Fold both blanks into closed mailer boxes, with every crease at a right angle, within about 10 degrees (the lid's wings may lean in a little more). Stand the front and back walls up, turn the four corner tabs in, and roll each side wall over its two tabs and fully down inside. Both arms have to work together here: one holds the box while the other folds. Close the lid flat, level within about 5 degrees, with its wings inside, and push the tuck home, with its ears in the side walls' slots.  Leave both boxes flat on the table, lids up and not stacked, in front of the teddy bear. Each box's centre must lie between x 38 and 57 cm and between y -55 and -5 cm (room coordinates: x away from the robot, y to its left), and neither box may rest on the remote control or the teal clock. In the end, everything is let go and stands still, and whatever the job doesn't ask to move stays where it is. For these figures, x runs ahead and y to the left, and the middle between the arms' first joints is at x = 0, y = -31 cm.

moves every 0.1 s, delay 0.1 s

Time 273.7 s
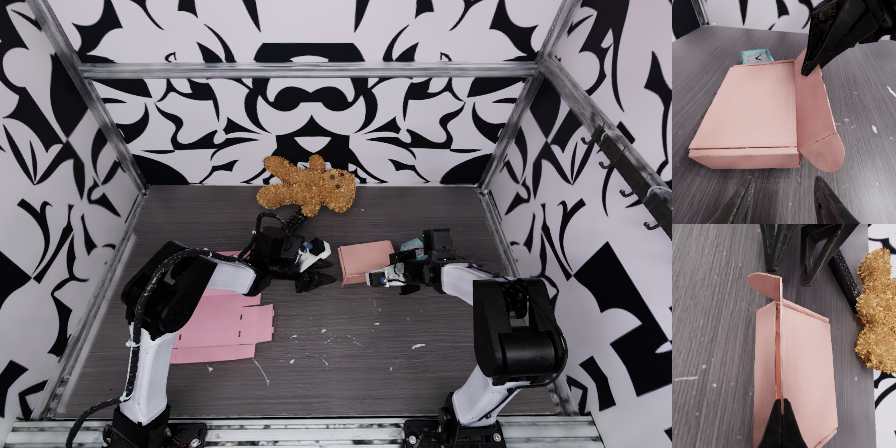C551 R531704373437567539486441580001 L502705376591539516518498402045

R494505481488498501499 L498491500
R493504482489498501499 L498491500
R493503483489498501499 L498491500
R494503483490498501499 L498491500
R494503483490498501499 L498491500
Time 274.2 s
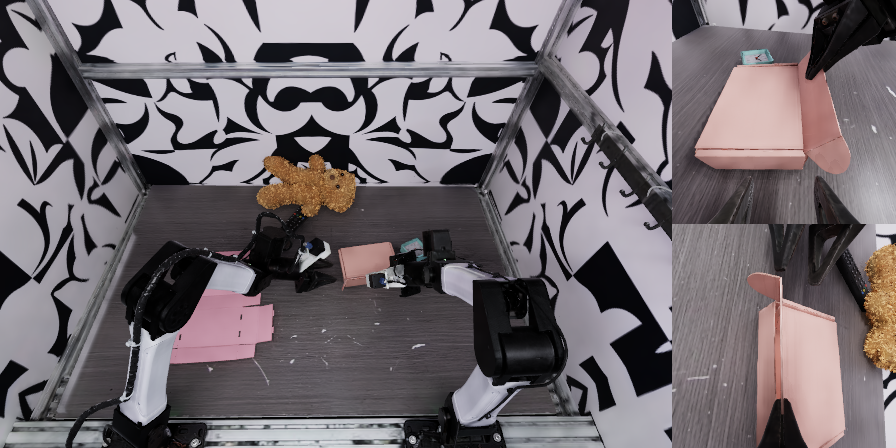C551 R531704373437568538486442580001 L502705376591539516518498402045

R494503484490498501499 L498491500
R493503484490498501499 L498491500
R493503484490498501499 L499492500
R494503483490498501499 L499492500
R494503484490498501499 L500493499
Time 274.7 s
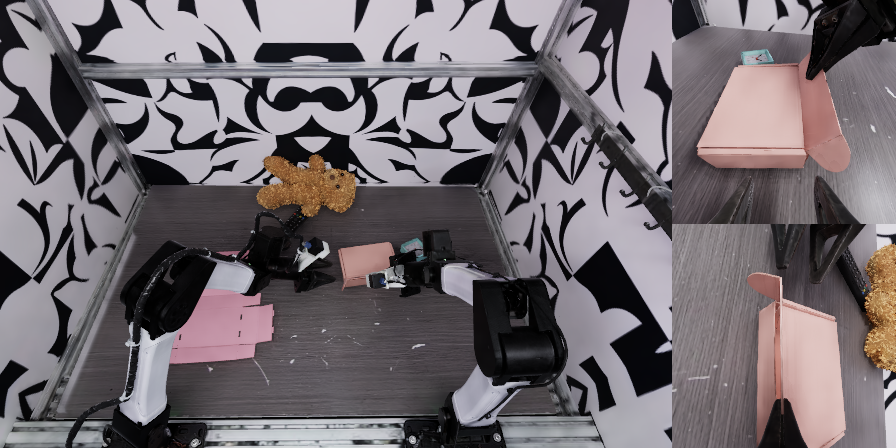C551 R531704373437568538486442580001 L501705376591538515518498402045

R493503484490498501499 L500493499
R493503484490498501499 L500493500
R494503484490498501499 L501492501
R494503484490498501499 L501492501
R494503483490498501499 L501492501
R494503484490498501499 L501492501
R494503484490498501499 L501492501
R494503484490498501499 L501492501
R494503483490498501499 L501493501
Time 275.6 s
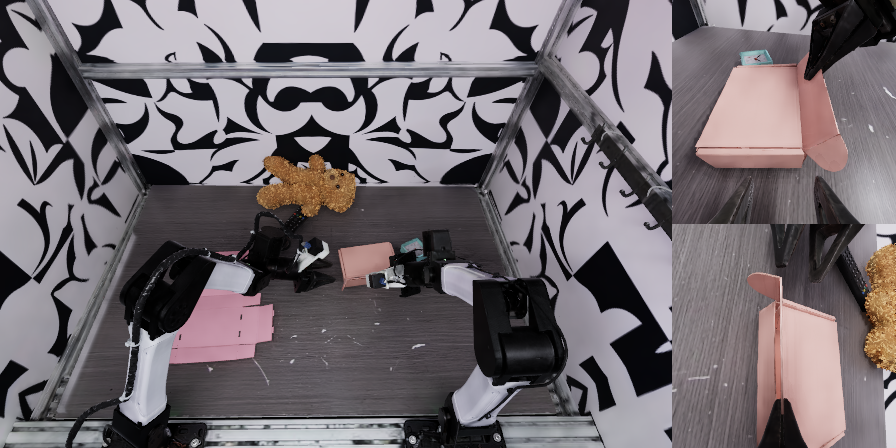C551 R531704373437568538486442581001 L501704376591537515517498402045

R494503484490498501499 L500496501
R494502485490498501499
R495502486491498501499
R495502486492498501499
R495503486492498501499
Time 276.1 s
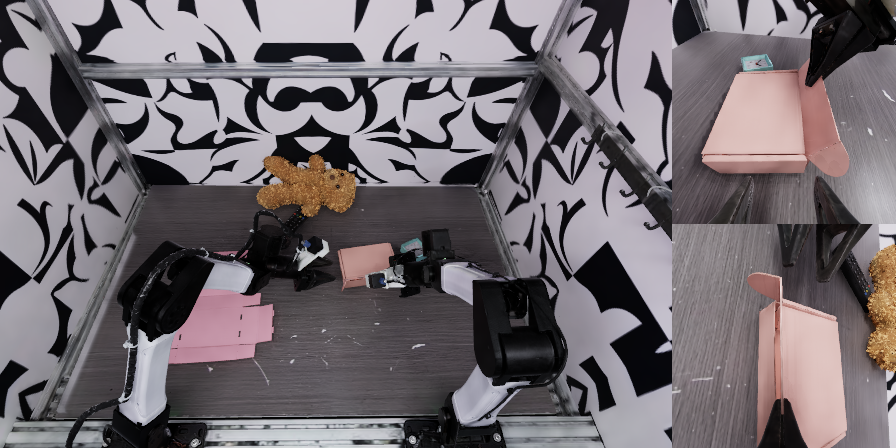C551 R531704372437569537486444581001 L501703376592537516517499402045

R495503486492498501499
R495503486492498501499 L503500503
R495503486492498501499 L505499507
R495503486492498501499 L506499509
R495503487492499501499 L508499511
R497502489493499501499 L507504508
R498502491495499501499 L506510507497501502500
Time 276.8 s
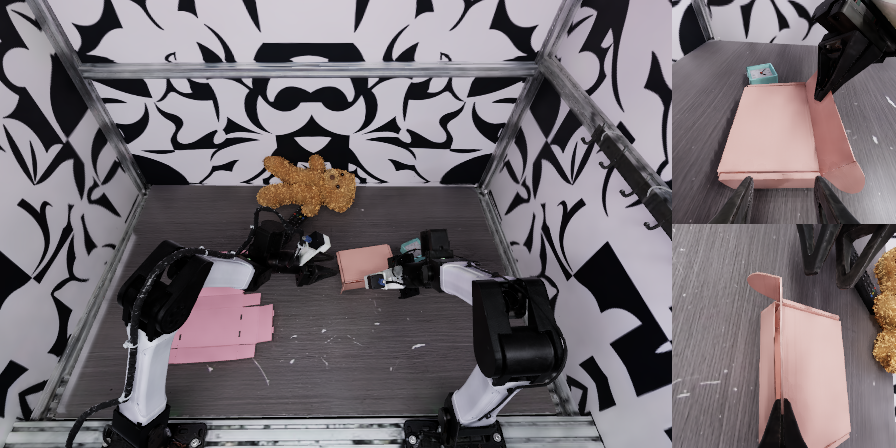C551 R530705370437570534485446583001 L503699379592535517517502402045

R499501493496500501499 L506514506496501503500
R499501494496500501499 L506516506496501503500
R499501494496500501499 L504519503495501503500
R499501494496500501499 L503521500495501503500
R499501494497500501499 L502521499495501503500
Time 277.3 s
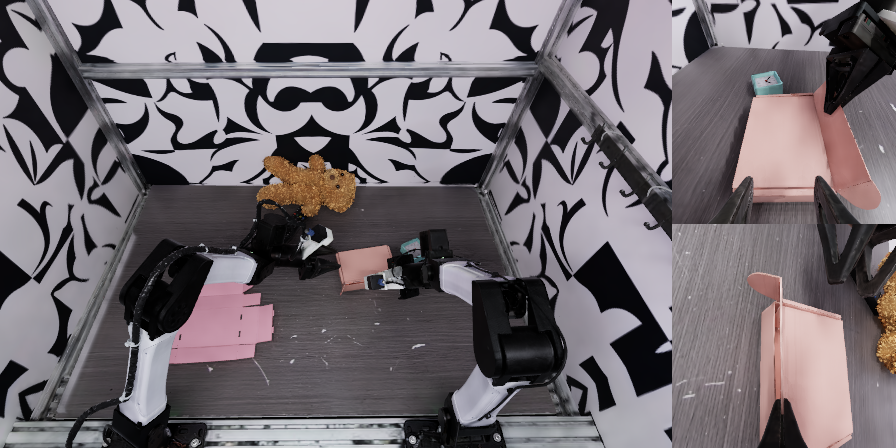C551 R530705370437571533485447584001 L504698381592535516517501401045

R499501494497500501499 L502519499496501503500
R499500495497500501499 L502518500497500503500
R499501495497500501499 L502518500497500502500
R499500495497500501499 L502518501497500502500
R499500496 L502518500497500502500
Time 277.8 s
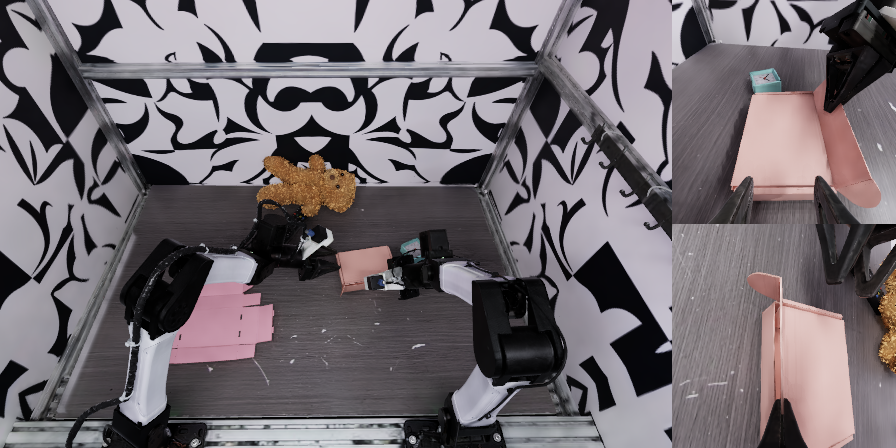C551 R530705370437571532485448584001 L504698380592535516517500401045

R499500496 L502518500497501502500
R499500496 L502518500497501502500
R499500497 L502518501497500502500
R499500496 L502518501497500502500
R499500497 L502518501497500502500
R499500497 L502518501498500502500
R499500496 L502517501498500502500
R499500497 L502518501497500502500
R499500497 L502518501497500502500
R499500496 L502518501498500502500
R499500497 L502517501498500502500
R499500497 L502518501497500502500
R499500496 L502518501497500502500
R499500496 L502518501498500502500
R499500497 L502518501498500502500
R499500496 L502518501497500502500
R499500496 L502518501497500502500
R499500496 L504520501497500502500
R499500497 L505522502498499502500
R499500497 L506523502498499502500
R499500497 L507522503498498502500
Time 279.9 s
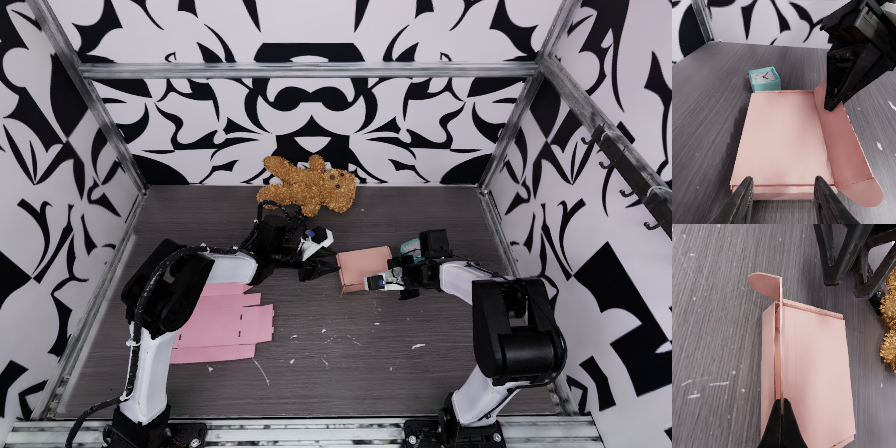C551 R530705369437571532485449584001 L504700380592536515517499401045

R499499497 L505521504498498502500
R499499497 L505521504
R499499497 L505521503
R499499498 L505522503
R499499498 L505522503
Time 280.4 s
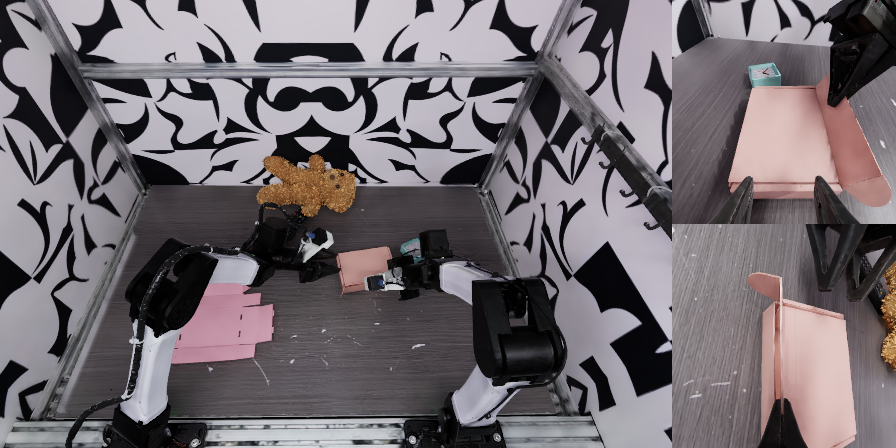C551 R530705369437571531485449585001 L504702381592535515517498401045

R499499498 L504522503
R499499499 L504522503
R499499499 L504522503
R499499499 L504523502
R499499499 L504523502
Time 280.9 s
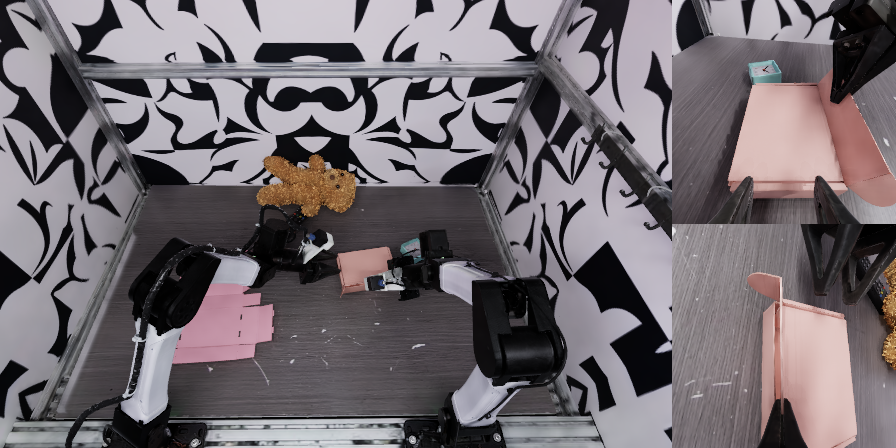C551 R530705369437571531485449585001 L504703381592535515517499401045

R499499499 L504522502
R499499499 L504520502
R499499499 L503519502499499502500
L503518501499499503500
L504518501499499503500
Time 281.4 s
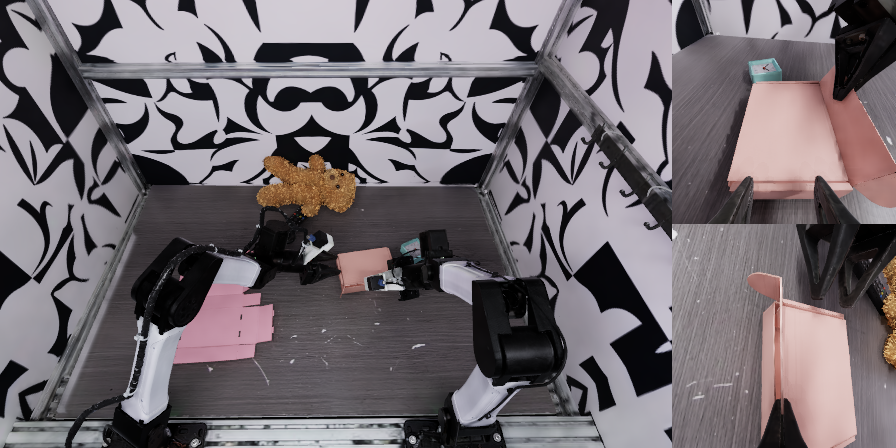C551 R530705369437571531485450585001 L504704381592535516517499401045

L503518501499499503500
L503518501499498503500
L504518501499498503500
L503518501499498503500
L503518501499499503500
L503518501499499502500
L503518501499499502500
L503518501499499502500
L503519501499499503500
L503519501498499503500
L503516501498499503500
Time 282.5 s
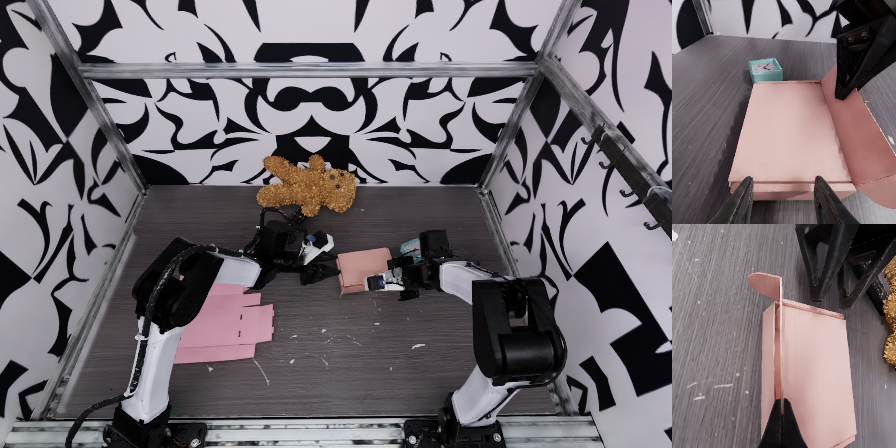C551 R530705369437571531485450585001 L504706381592536515517498401045

L503511501
L503510501
L503510501
L503510501
L503510501
L503510501
L503509501
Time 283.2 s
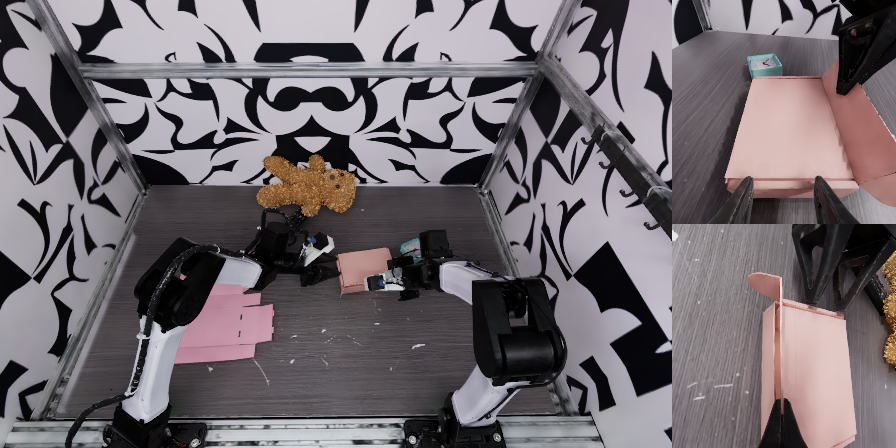C551 R530705369437571531485450585001 L505707381592536516517498402045

L501508501
L500506501
L499506500
L499505500
L499506500
L499506500
L499507500
L499507500
L499507500
L499507499
R500499499 L499507499
R500499498 L499507499
R500499497 L499507499
R501499496 L499507499
R501499494 L499507499
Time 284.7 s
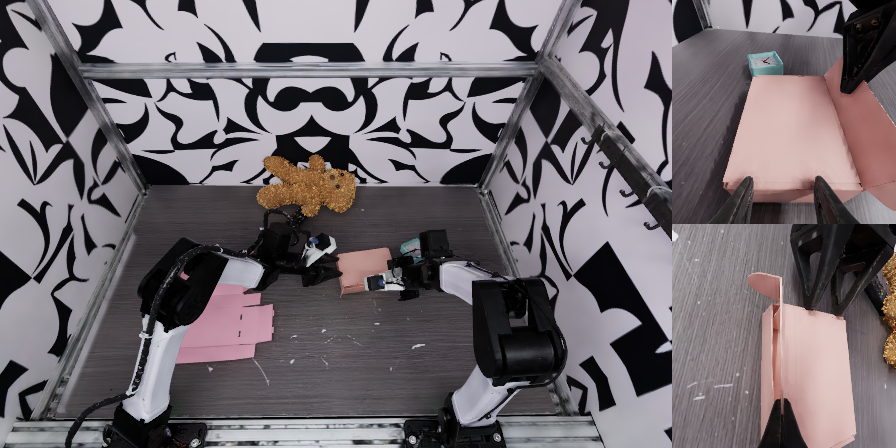C551 R530705369437571531485450585001 L506708382592536516518499402045

R501500493 L499506499
R501502493 L499506499
R501504493 L499505499
R501505493 L499505499
R501505493 L499505499
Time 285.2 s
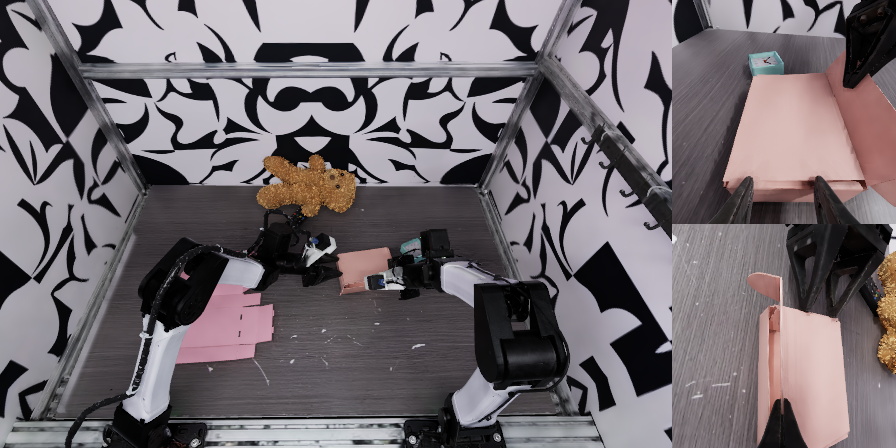C551 R530704369437570532485448584001 L506708382592536516518499402045

R501505493 L499505499
R501505493 L498505499
R501505493 L499505499
R501505493 L499505499
R501505494 L499505499
R501504494 L498505499
R500503496 L498505499
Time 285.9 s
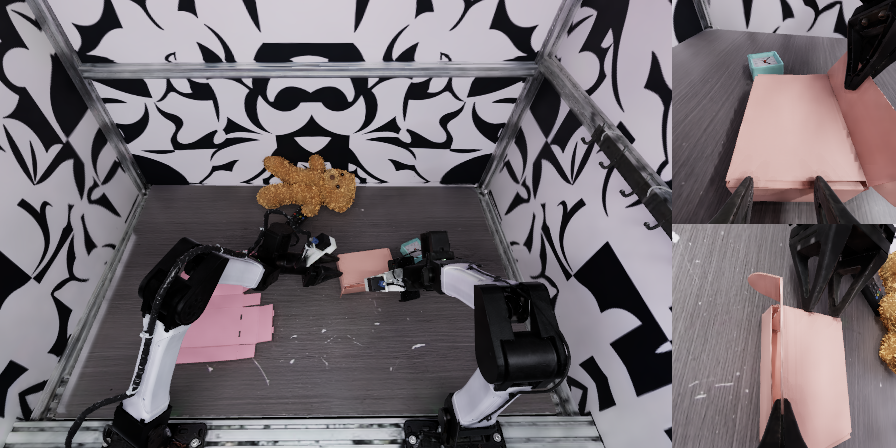C551 R530704368437571532486449585001 L506708382592537516518499402045

R500502497 L498504499
R499501497 L499503499
R499500498
R499500498
R499500498 L500498499
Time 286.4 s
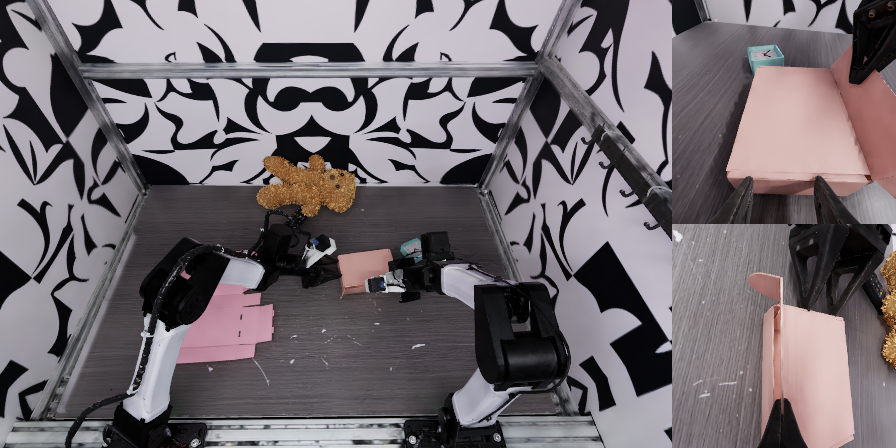C551 R530705368437571532486449585001 L505710381591538516518497402045

R499500498 L500497499
R499500498 L500497499
R499500498 L500497499
L500497499
L501496500
L501497499
L500497499
L500497500
L501497499
L499492498
L498488496502501499500
L497483494
L496479493502503499500
L497477495502503498500
R500500503 L499472498504502497500
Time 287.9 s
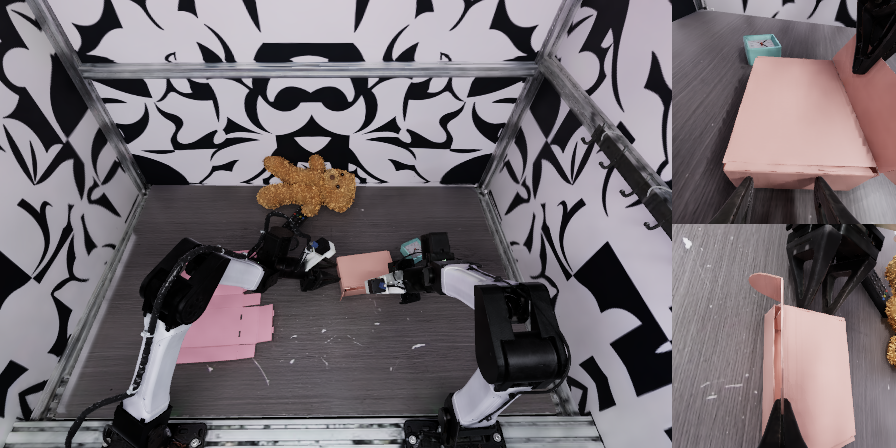C551 R530705366436571529485451586001 L504713379590541514518494402045

R501500504 L504470500505502496500
R501500504 L509470501505502496500
R502500504 L513471502506502496500
R502500504 L517471503506502496500
R501500504 L516470504506502495500
